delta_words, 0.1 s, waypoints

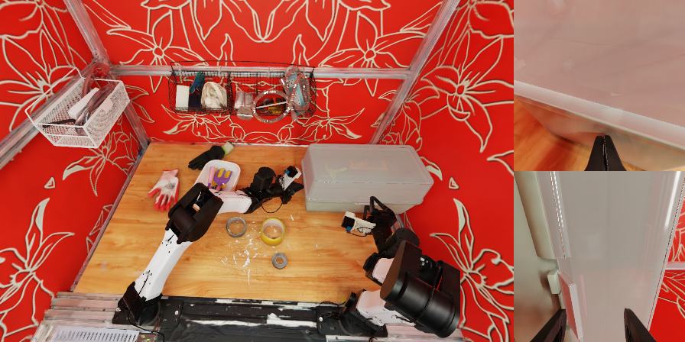R 385 652 405, 2 4 100, 2 -100 3, 50. L 170 714 526, 92 23 30, 31 -1 -95, 0. Camera 794, 0 76 65, 100 1 0

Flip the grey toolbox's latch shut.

R right 1 up 5 away 2 tipright 1 open 1 L right 5 down 4 near 6 tipnear 1
